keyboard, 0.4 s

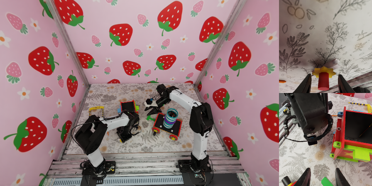R 67 697 442, -76 58 -30, -37 -1 93, 41. L -112 832 298, -23 96 -16, 59 1 -81, 42. Camera 863, 1 74 67, 100 -1 0

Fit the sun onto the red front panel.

L> r3 x42
